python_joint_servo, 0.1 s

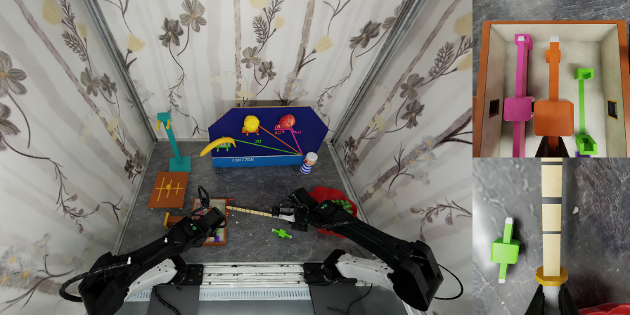R joints 36 65 41 -46 2 -44, 196 -169 89, 28 16 -95, 95 -20 25, 14. L joints -46 57 28 -40 -20 -42, 184 197 68, 50 -1 -87, -3 -100 -1, 8. Camera -119 86 912, 63 -2 -78, -1 -100 1
right.servo_j([0.628, 1.143, 0.711, -0.800, 0.042, -0.774])
right.gripper.move(0.014)
left.servo_j([-0.807, 0.990, 0.490, -0.697, -0.353, -0.740])
left.gripper.move(0.008)

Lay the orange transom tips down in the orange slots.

right.servo_j([0.628, 1.143, 0.711, -0.799, 0.042, -0.774])
right.gripper.move(0.000)
left.servo_j([-0.805, 0.996, 0.480, -0.683, -0.354, -0.737])
left.gripper.move(0.000)
